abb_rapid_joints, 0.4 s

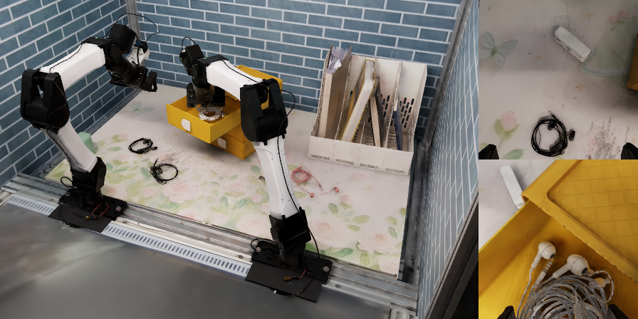R joints 55 117 113 -50 21 26, 352 85 203, 59 23 -77, 37 -93 0, 66. L joints -1 69 69 -50 0 0, 326 303 237, 64 0 -77, -1 -100 -1, 89. Camera -777 -466 919, 75 29 -60, 36 -93 0
T_ROB_R: MoveAbsJ [55.0,116.9,112.7,-50.3,20.7,25.9], vmax, fine, tool0;
T_ROB_R: g_MoveTo 66.0;
T_ROB_L: MoveAbsJ [-0.8,69.2,69.3,-50.3,-0.1,0.3], vmax, fine, tool0;
T_ROB_L: g_MoveTo 88.5;

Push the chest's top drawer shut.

T_ROB_R: MoveAbsJ [54.4,118.5,125.6,-61.4,19.8,24.6], vmax, fine, tool0;
T_ROB_R: g_MoveTo 65.9;
T_ROB_L: g_MoveTo 89.8;
